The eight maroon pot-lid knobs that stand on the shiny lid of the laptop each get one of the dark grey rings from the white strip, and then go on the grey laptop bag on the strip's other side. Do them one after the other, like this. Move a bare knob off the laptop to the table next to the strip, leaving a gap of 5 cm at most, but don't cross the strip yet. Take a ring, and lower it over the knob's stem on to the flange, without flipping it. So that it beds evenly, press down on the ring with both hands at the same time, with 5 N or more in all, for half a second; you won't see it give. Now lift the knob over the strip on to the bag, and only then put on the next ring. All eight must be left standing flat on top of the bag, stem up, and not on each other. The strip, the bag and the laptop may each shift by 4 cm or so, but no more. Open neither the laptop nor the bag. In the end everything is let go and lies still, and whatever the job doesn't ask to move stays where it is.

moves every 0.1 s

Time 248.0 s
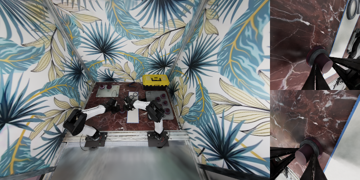C552 R473714345451587509586546521000 L461713342545587523584451523000

R492506494498499503500 L500509501
R492507494498499504500 L500511500
R493510494498499503500 L501510501
R493511494498499503500 L501510501
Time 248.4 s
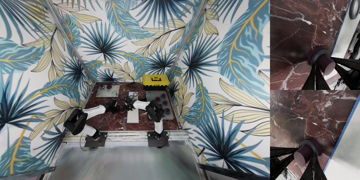C552 R473715345451586510586546521000 L461714342544587523584451523000

R494512494497498503500 L500512500
R495513494497498504500 L500514500
R495513494497498503500 L500514500
R494513494497498503500 L500514500
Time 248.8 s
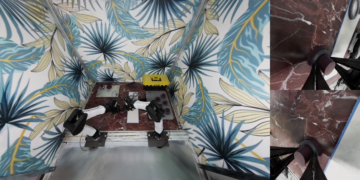C552 R473715345449586509585548521000 L461714342544586524584451523000

R494513493497497502500 L500514500
R494513494497497502500 L500514500
R495513494498498502500 L500514500
R495513494498498501500 L500514500
R495513494498498501500 L500514500
R494513494498498501500 L500514500
R494513494497497501500 L500514500
R494513494497497502500 L500514500
R494513494497497502500 L500514500
R494513494498498501500 L500514500
R495513494498498501500 L500514500
R495513494498498501500 L500514500
R494513494498498501500 L500514500
R500493499498498502500 L496495497499501500500
R506472505498498502500 L493476495499502499500
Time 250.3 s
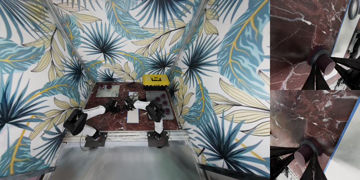C552 R473715345449586509585548521000 L461714342544587524584451523000

R510460507499498502500 L487470493
R511448508500499501500 L485464492
R506449505506501497514 L479463495501502499500
R501456501510501491512 L475465493500503500500
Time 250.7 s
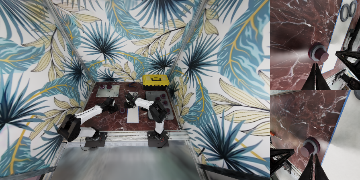C552 R476705349452587512587545521008 L456705341545586524584450522000

R499478498511502485537 L470469500499504500500
R495494494509502482528 L469472506500504499500
R493500494510504481540 L468482514499504500500
R492503497510505481526 L469491517498505500500
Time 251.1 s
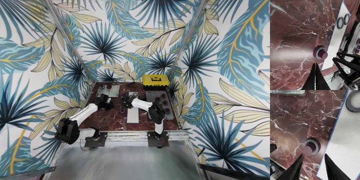C552 R473703347468592522593526526059 L445697345544586526583450524000

R492503497511505482529 L471494522498505500500
R490500499512505483517 L472495525499505500500
R489501499512505485509 L474493529504505504500
R487504499512505486500 L476492532508504507500
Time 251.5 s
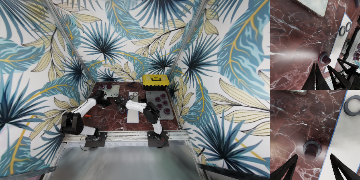C552 R469705346484593534596507527081 L436697354542587525585452523000

R491512497507504491500 L479493535510504509500
R494518496503503495500 L478494540510503510500
R497517498501503498500 L478494546511503511500
R497515498 L478494550511502511500
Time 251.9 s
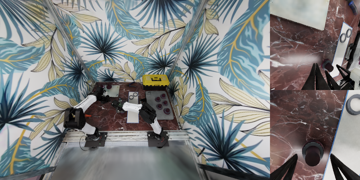C552 R467710345491592538597499525081 L431696366535588530589458517000

R497512497 L479494550511502511500
R497509496 L479494550511502511500
R496505496499500501482 L479494550511502511500
R495504495498499501482 L478495550511502511500
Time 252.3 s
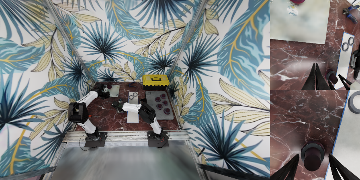C552 R467713346492592538597498525069 L427696380528588537593465512000

R496503494498499501491 L478495549511502511500
R496503494 L478495548511501511500
R496502494 L478494548511501511500
R496502494 L478494548511501511500
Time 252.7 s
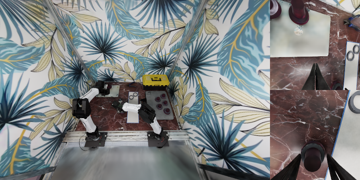C552 R467713346492592538597498525064 L422696394521587544596473508000

R497502494 L478494548511501511500
R497502494 L477494547511501511500
R497502495 L477494547511501512500
R498502497 L477494547511501512500
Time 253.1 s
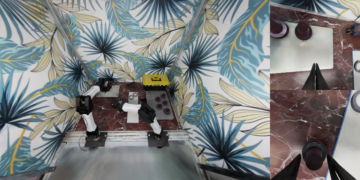C552 R466713344491592537597499526064 L418696407514585551598482504000

R499502498 L477494547510501512518
L477495547510501511518
L476495547510501511531
L476496545510501511518
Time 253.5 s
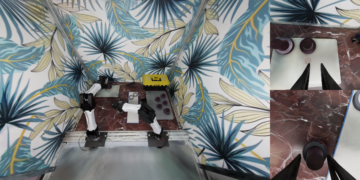C552 R466713344490593536597500526064 L414696421507581558600491501029

L480495533508501509510
L482496529507500508519
L483496526507500507519
L483497528507500507509
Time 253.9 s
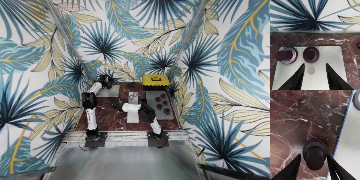C552 R466714344491593536597500526064 L412696429503578562600497499052

L484499524506500506500
L486503517504500504518
L488504512503499503518
L490505509502499502510
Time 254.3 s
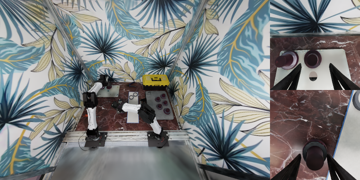C552 R466714344491593536597500526064 L411698432501578563600499499069

L490505509
L491505509502500501500
L491505509
L491504509502500501500
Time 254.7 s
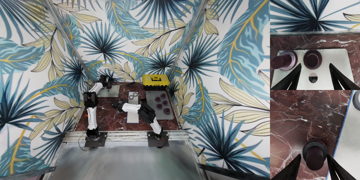C552 R466714344491593536597500526064 L411701432501578562600499499069

L491501508
L491499508
L491497508
L491497508
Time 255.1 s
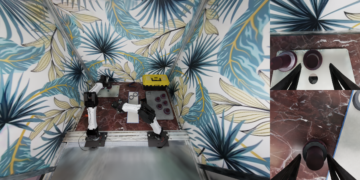C552 R466714344491593536597500526064 L410702433501578562600499498069

L491497507
L491498507
L493498506
L496498504
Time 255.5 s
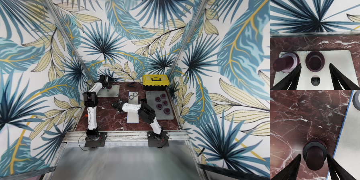C552 R466714344491593536597500526064 L408701434500577563600500499069

L500498502
L502499501
hold
hold
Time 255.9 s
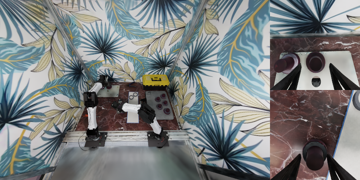C552 R466714344491593536597500526064 L408701435500577564600500499069

hold
R501500500500500500474 L501505505
R501501500500500500475 L502510511
R502501500500500499460 L502523506
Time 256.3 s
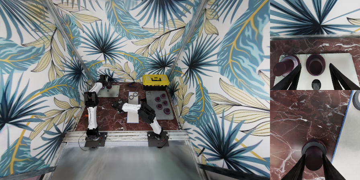C552 R466714344491593537597500526041 L408702437500576565600500499069

R502502499499500499460 L502536497496500500500
R502487499500500500460 L502533492496500500500
R501472499500500501460 L502526494497500500500
R501463500500500501460 L503518496
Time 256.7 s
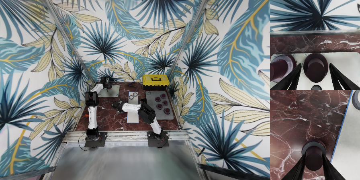C552 R467713344492593536597498526040 L408709436500578563600500499069

R504450505501500503490 L503513496499500500495
R508441510502501505490 L503512495500500500495
R512439512502502505490 L502513493
R522450518502502505490 L502510493499500500473
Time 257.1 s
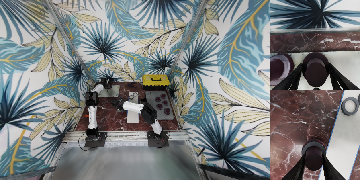C552 R468703345492593536597499525040 L408712436500577564600500499059

R533466523502502505490 L502503495500500500473
R539479522502502504490 L502506491498500500485
R540485521502501503490 L502509488496500500460
R534484522503500504490 L502510487495500500460
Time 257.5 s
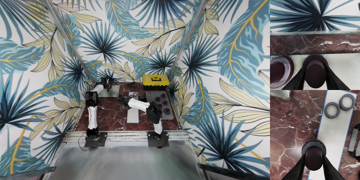C552 R482701351494593536598498520040 L408711437501575566600500499044

R531482523503500505490 L502511486494500500460
R532481525504500505490 L502500487495500500490
R534481525504500505490 L502489489495500500490
R534482524504500505490 L502479490496500500490
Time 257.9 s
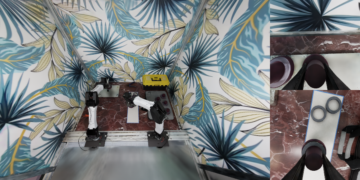C552 R495700358496593536599499516040 L408711437501576565600500499044

R534482523504500505490 L503472491497499500490
R534482524504500505490 L504466494
R533482523504499504490 L504460497503499500490
R534482524504500504490 L509461487504498500490
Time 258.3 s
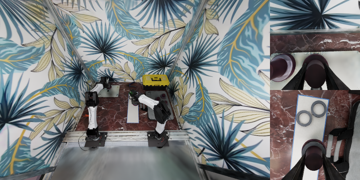C552 R507700365497593536599499512040 L408709435500578562600500499043

R534483523504499504490 L515464476505497500490
R534483523504499504490 L521466468505497501490
R534483524505499504490 L526467469507498500490
R533483526505499504490 L525470470508498500490
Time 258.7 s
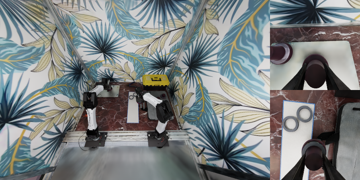C552 R520700371498593536600499508040 L414707424500579561600501499043

R532482526505499503490 L522474469507497500490
R532483527505499503490 L520475469507496500490
R532485528505499503490 L520475469507496500490
R532486531505499503490 L521476468506496500490
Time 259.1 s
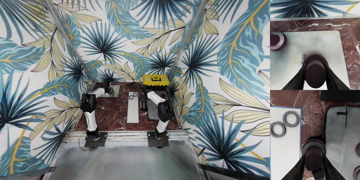C552 R533700377499594535600499504040 L422706413500579561600502499043

R533487532505500503490 L521477467506496499490
R534488530504500502490 L520479466506496499490
R534488527503499502490 L519481465506496499490
R532487526504499502490 L519482464505496500490
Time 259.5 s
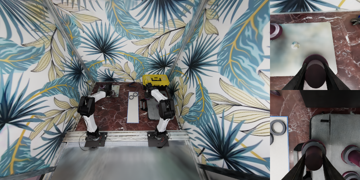C552 R546700385501593536600499500040 L429706401500579561600502499043

R530488524503498502490 L519482464505496500490
R526490521503498502490 L518483466505496500490
R521493521504498502490 L517484465505495499490
R517496520505497502490 L516486463505495499490
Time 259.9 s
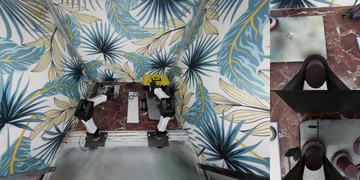C552 R555701389501594535600499498040 L437705389500579562600502498043

R514496521506497502490 L515487464504495499490
R508499517506497502490 L515488463504495500490
R504501512505498501490 L514490462503494500490
R501504507504498501490 L512493459502494501490
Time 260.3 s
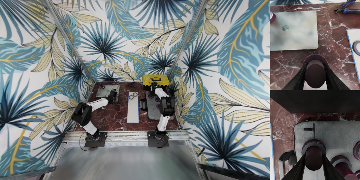C552 R558704392501593536600499499040 L445704378500578563600502498043

R500507503502498502490 L511494458501494501490
R500508501 L510494457501494502490
R500505502 L508494460501494502490
R500507501501499502506 L508495459502494502490
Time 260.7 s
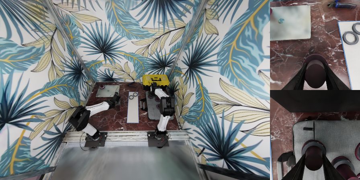C552 R558706391501593537600499499040 L452703366500578563600502497043

R500508500 L507495459502493502490
R500508499 L506496460502493502490
R500503501500499502518 L507495461502494501490
R500497503500499502518 L507496461503494501490
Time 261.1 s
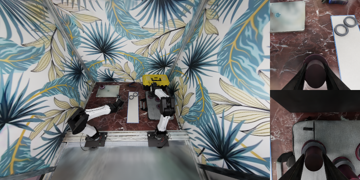C552 R558706391501593537600499499052 L460703355500577563600502497043

R500494504499499502511 L505496465503494501490
R500477503501499502500 L505506469503495501490
R500464502503499502500 L504516474502495501490
R496452501504500501500 L500525480502495502490
